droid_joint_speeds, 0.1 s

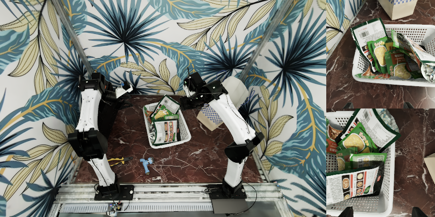R joints 34 110 133 -85 7 16, 370 -85 312, 44 16 -89, 28 -96 -4, 63. L joints 8 108 120 -83 51 74, 404 231 309, 29 -74 -61, -95 -31 -7, 53. Camera -103 64 880, 62 -2 -78, -1 -100 2

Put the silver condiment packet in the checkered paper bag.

[0.00, 0.00, 0.00, 0.00, 0.00, 0.00, 0.30, 0.00, -0.01, -0.01, 0.01, -0.01, -0.02, 0.42]
